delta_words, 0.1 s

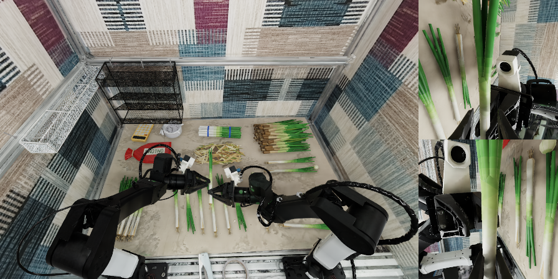R 4 675 284, -97 19 16, 19 98 -2, 13. L -24 667 322, 93 35 12, 35 -94 1, 28. Camera 798, -1 78 63, 100 1 0

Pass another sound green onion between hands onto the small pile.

R right 0 tipaway 0 close 3 L right 17 down 6 away 11 tipaway 1 ccw 2 tipleft 1 open 1
